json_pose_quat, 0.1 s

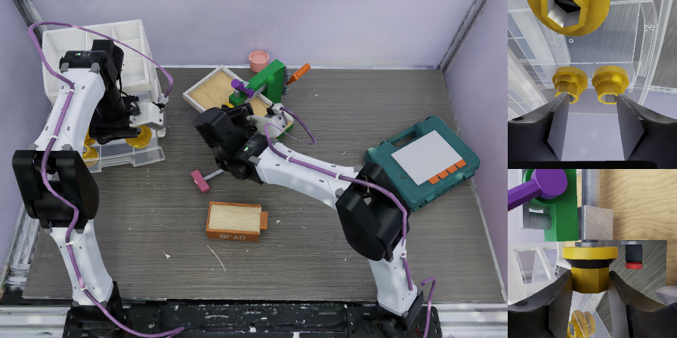R 431 63 181, 90 -7 -43, -42 -40 -82, 33. L 409 341 161, 10 6 -99, -99 -4 -10, 47. Camera -153 4 980, 49 -1 -87, -1 -100 0
{"right": {"position": [0.431, 0.063, 0.181], "rotation": [0.268, -0.697, 0.479, -0.461], "gripper": 0.033}, "left": {"position": [0.409, 0.341, 0.161], "rotation": [0.056, -0.723, 0.689, -0.013], "gripper": 0.047}}

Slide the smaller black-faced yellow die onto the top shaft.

{"right": {"position": [0.433, 0.060, 0.181], "rotation": [0.265, -0.694, 0.484, -0.463], "gripper": 0.046}, "left": {"position": [0.409, 0.342, 0.161], "rotation": [0.056, -0.723, 0.689, -0.012], "gripper": 0.046}}
